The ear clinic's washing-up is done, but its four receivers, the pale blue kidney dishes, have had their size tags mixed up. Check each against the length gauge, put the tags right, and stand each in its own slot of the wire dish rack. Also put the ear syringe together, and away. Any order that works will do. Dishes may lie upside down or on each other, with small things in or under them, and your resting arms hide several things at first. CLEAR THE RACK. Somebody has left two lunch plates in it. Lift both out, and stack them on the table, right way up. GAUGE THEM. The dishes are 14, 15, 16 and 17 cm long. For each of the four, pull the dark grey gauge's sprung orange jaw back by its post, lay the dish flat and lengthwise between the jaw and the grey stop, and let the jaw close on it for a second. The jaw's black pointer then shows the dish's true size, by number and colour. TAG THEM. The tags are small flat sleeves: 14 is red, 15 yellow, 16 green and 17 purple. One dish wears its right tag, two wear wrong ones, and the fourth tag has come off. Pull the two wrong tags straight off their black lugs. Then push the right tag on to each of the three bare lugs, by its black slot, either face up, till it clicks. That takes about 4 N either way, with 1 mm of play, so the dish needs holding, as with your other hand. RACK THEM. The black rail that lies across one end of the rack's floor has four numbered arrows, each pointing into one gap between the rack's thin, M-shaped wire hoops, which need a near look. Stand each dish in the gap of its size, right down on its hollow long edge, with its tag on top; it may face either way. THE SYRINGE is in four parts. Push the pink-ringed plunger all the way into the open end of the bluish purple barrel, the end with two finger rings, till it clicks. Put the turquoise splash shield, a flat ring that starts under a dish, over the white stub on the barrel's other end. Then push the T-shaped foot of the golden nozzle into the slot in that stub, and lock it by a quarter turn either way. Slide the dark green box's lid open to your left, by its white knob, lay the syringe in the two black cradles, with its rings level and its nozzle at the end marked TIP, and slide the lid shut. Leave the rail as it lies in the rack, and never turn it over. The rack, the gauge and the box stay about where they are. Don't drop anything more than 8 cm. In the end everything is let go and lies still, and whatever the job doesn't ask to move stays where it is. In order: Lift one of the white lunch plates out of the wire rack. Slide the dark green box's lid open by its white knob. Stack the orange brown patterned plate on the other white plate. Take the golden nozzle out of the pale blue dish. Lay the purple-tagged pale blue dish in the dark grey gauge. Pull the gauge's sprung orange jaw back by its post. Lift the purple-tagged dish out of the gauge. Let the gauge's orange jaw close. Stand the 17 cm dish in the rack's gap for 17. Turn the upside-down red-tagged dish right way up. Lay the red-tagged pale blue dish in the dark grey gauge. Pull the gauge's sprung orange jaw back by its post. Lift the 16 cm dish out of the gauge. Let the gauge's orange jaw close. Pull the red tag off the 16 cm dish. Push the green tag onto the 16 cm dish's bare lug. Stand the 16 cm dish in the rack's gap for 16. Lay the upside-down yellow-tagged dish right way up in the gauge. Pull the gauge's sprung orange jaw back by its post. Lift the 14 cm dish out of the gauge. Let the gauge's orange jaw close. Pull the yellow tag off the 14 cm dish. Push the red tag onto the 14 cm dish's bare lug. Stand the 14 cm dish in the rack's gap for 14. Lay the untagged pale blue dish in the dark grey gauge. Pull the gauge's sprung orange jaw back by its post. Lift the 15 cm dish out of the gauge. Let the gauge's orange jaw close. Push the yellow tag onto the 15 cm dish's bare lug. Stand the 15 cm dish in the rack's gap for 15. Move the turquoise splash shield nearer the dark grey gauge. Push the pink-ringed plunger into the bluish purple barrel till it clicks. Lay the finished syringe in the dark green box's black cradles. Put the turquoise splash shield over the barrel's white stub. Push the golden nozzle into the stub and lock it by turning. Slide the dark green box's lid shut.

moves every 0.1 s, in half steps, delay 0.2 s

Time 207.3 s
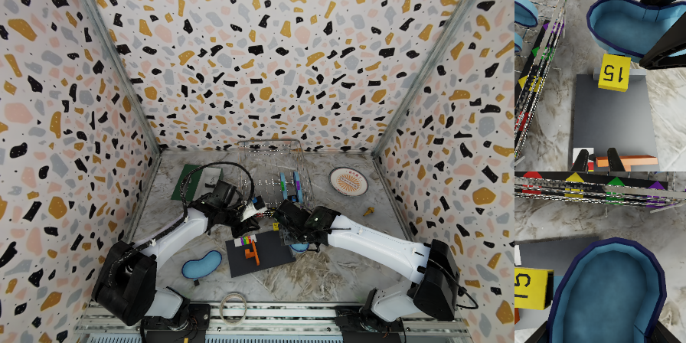C550 R535687337494591541598497521069 L501684340572569508523488403015

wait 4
L516492502506506489506
L530486503509512479506
L552474505517522462515
L567470502522528449511
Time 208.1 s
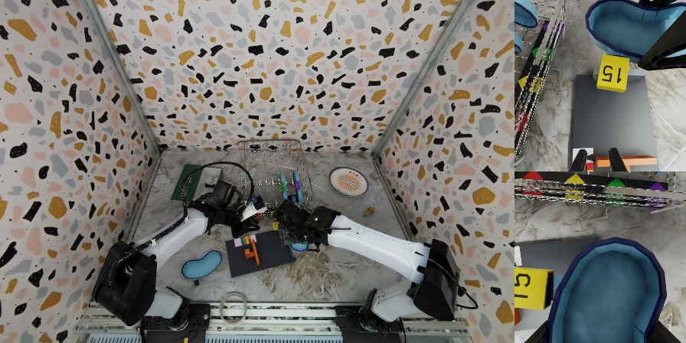C550 R535687337493591542598498520069 L501683340573567508522488403018

L568486497518528454511
L565502495512524461505
L555514497506512476500
L548528494500504490500
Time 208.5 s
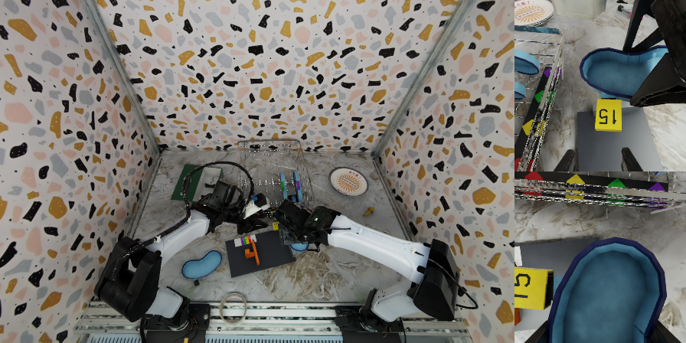C550 R535687337493591542598498520069 L509679343586550506511495401035

L537540488493502499500
L528548486491500505500
L515546491491498508500
L508538493495498506500
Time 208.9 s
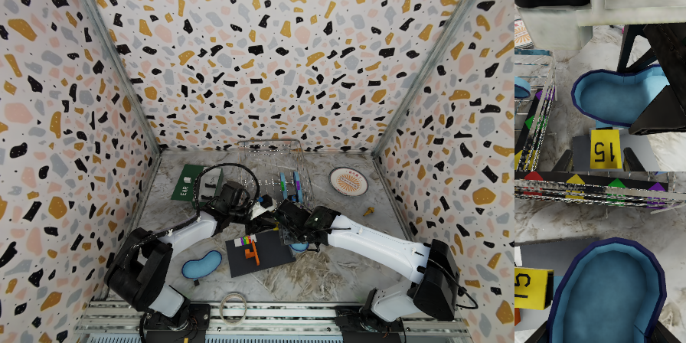C550 R535687337493591542598498520069 L516680342590544503505496400036

L504530495496498505500
L504530495496498505500
L502530497496498505500
L502530497496498505500
L502528494496498505500
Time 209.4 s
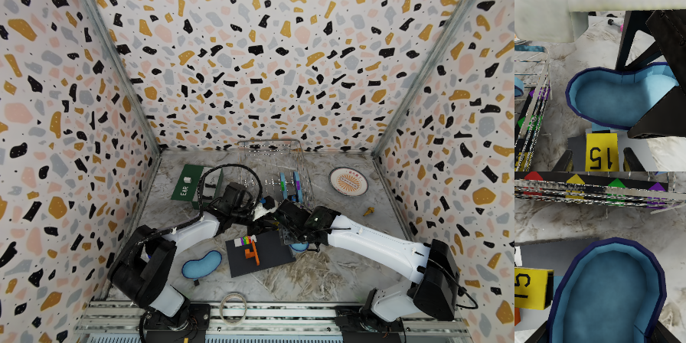C550 R535687337493591542598498520069 L517681342589545502505494400036

L499518494
L500508497499498502476
L499500502500498500476
L499500502500500500488
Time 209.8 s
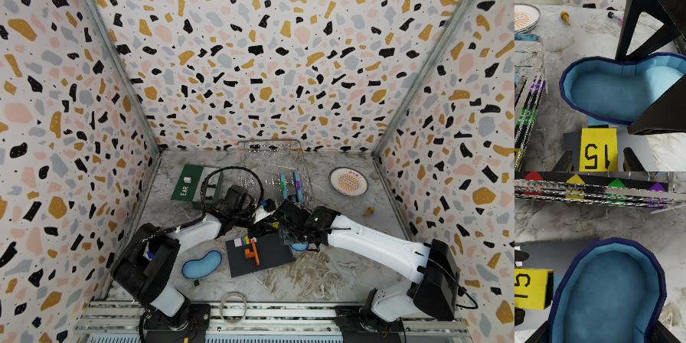C550 R535687337493591542598498520069 L517685341588547502506492400036

L499500502500500500489
L499500502500500500489
L500500500500500500489
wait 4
L486504499499498507490
L472506496496496515490
L458510492494492521490
L446510491492490527490
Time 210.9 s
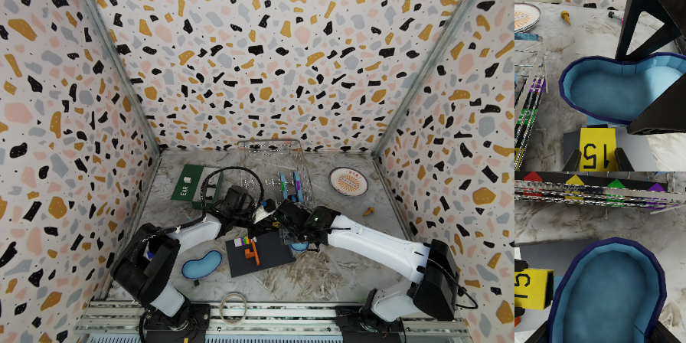C550 R535687337493591542598498520069 L517685341588548502506492401024

R505494504 L441508495492488527490
R514494505502504494490 L441508497490488525490
R520496503502504491490 L441508497490488525490
R518496504502504494490 L444506500492488524490
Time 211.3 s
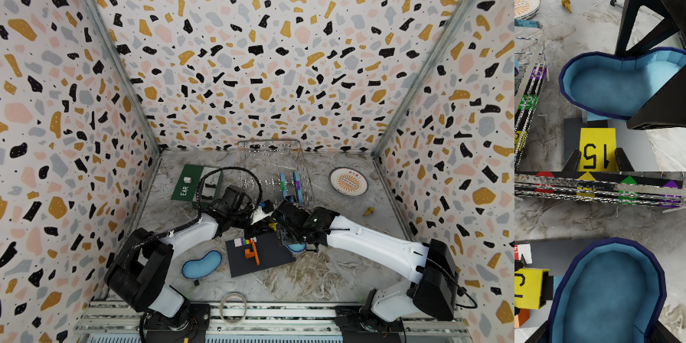C550 R532688337490591541597501522069 L513685340584553503509492401024

R500494503 L451496498496490522490
R490492503 L458480498499494517490
R488494503502498507490 L464468505504494511490
R488494503501498506490 L468464508507494508490
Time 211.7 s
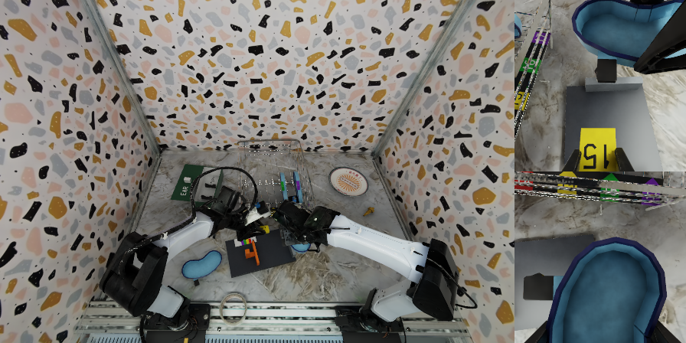C550 R537688337496591541598495520069 L506689339578563505516488402024

R488494503501498506490 L478470506505496504490
R489494501501498506490 L488474503
R489494501 L492476504
R490494500 L495474504
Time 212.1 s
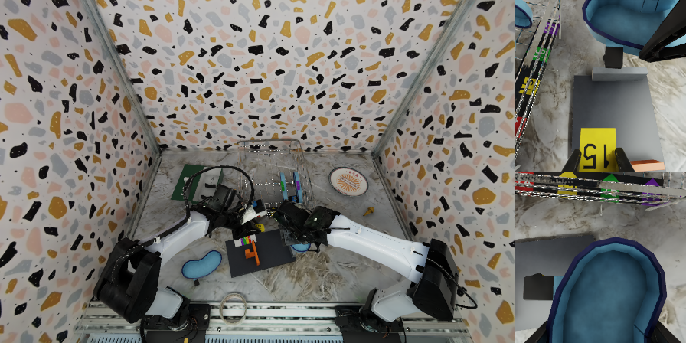C550 R536688337496591541598495520069 L502688340574567508520489403024

R493494499 L495474504
R494496498 L496474505
R496498499 L496476505
L498484503
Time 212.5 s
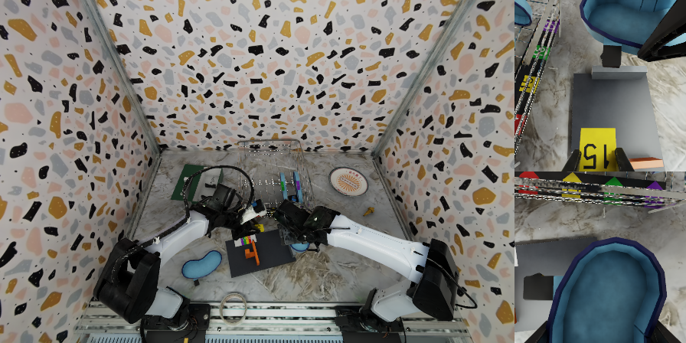C550 R536687337494591542598497520069 L501687340574567508520489403024

L498496499
hold
hold
hold
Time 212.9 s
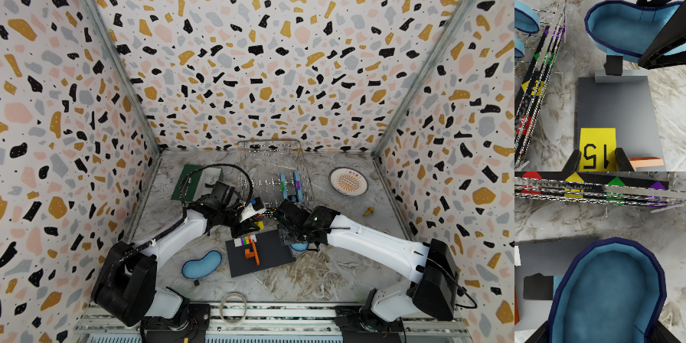C550 R535687337494591541598498520069 L501684341574567509520491402024

hold
L488504503502496501490
L475508506502492501490
L437518517506480502490
L404532522509468505490
L375546537512452504490
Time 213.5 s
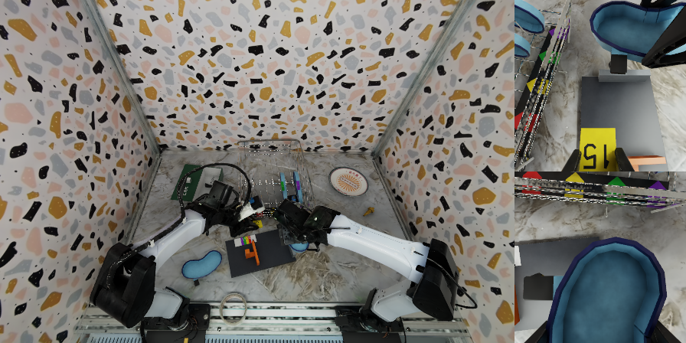C550 R535687337494591541598498521069 L498684342574566512523492403024

L364548551518442504490
L358546572524426501490
L357544586528414496490
L360534596533402490490
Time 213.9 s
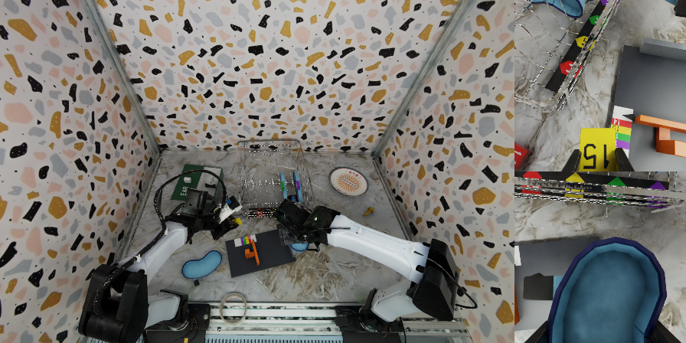C550 R535687337493591541598498521069 L478690347567566534548497412024

L358524605538394487490
L387506610548384474490
L414494611557376463490
L450498588553400468490
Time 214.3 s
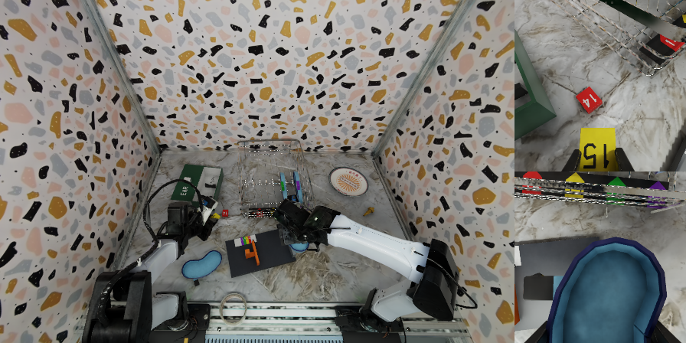C550 R535687337493591541598498521069 L457700357543561566583503444024

L470496568549424472490
L485524532525460487490
L500548497503490500490
L506528492
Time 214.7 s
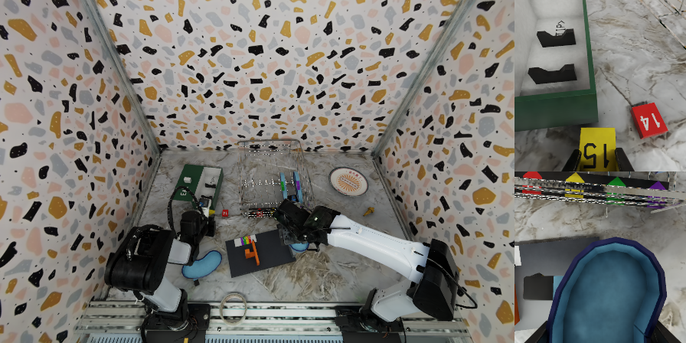C550 R535687337493591541598498521069 L452712365518553583598499480024

L506514492
L505500494
L505496496507502501490
L504498495
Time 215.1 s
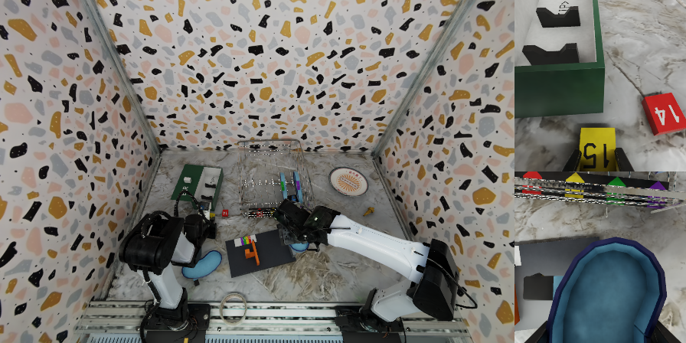C550 R535687337493591541598498521069 L452717365515554583598499482024

L504498495
L504500495503500500516
L504498498503500500516
L502496501503500500512
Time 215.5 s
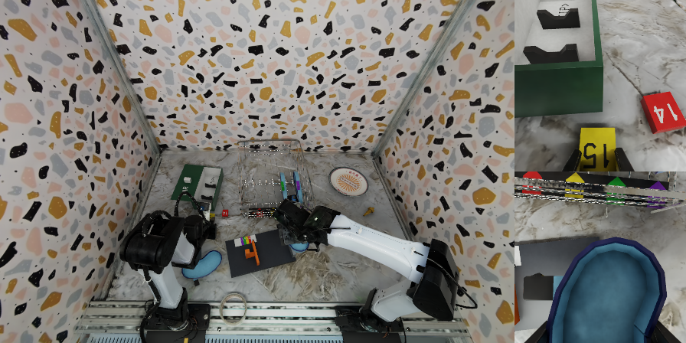C550 R535687337493591541598498521069 L452717365515553583598500482025

hold
hold
L497504498
L496498489496498502500
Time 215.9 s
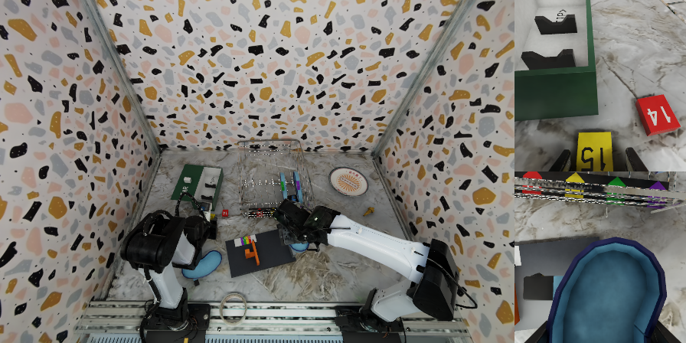C550 R535687337493591541598498521069 L453716365516551584598500481039

L496490482494498501500
L500480464488490503500
L504472450482482504500
L522480449490456503500
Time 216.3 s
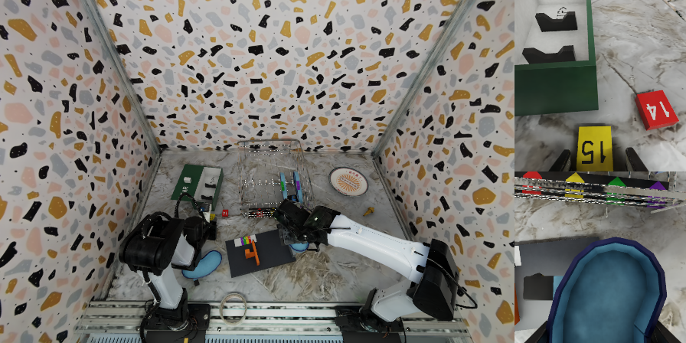C550 R535687337493591541598498521069 L453715364516552584598500482039

L528500448498432503500
L539520457498448503500
L533506477504466501500
L505484504510474497500
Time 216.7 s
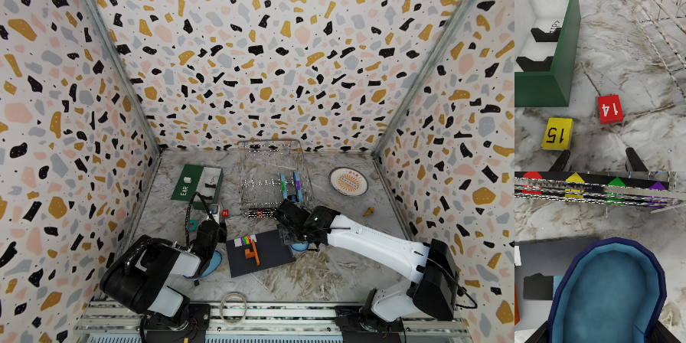C550 R535687337493591541598498521069 L464709356509551585599501490039

L497480510508482496500
L491486511504486498500
L493490509503490500500
L495490509503492500500
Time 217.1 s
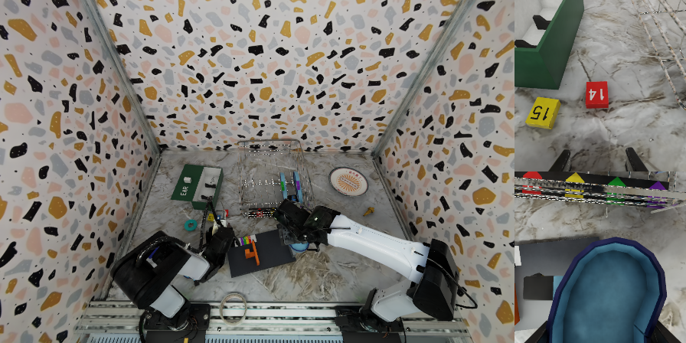C550 R535687337493591541598498521069 L467710354500550587600501499039

L497490508502494501500
L498494506
hold
hold
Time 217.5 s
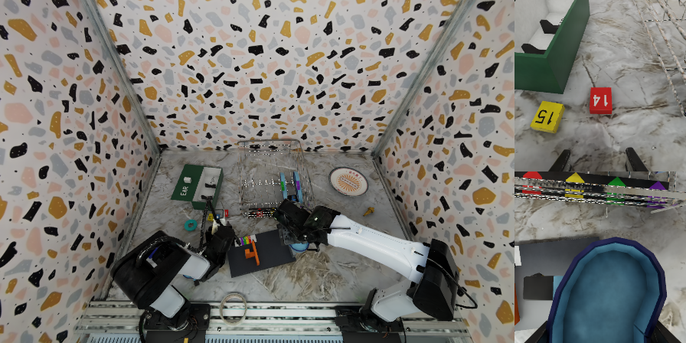C550 R535687337493591541598498521069 L467709355498548587600500502039

hold
hold
hold
hold
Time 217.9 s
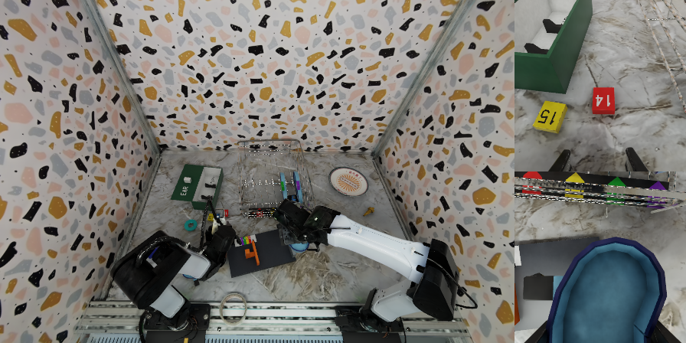C550 R535687337493591541598498521069 L466709355497549587600501503039

L502496501
L502496501
L502496501
hold
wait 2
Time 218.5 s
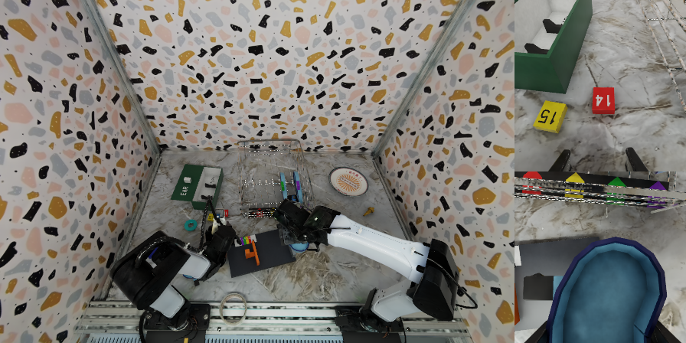C550 R535687337493591541598498521069 L466709355497549587600501503039

hold
R501504498500484500490 L503500515501504498500
R501508498497468500490 L507500533501506498500
R504520498496428502490 L514504564504514498500
R511538493494392498490 L517510586504518498500
R512548491501368498490 L515518578507518498500
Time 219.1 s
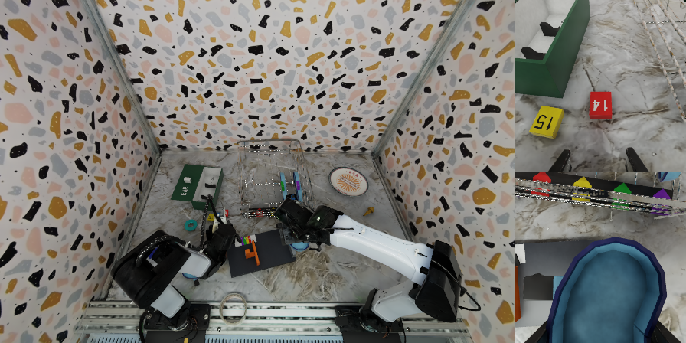C550 R535686338489590541596498529069 L467709358498549587600501502039

R501546488509354505490 L516520561508514496500
R507542488505396506490 L509528535505508496500
R516538489499442504490 L497534520501502498500
R504526488498470503490 L493522515
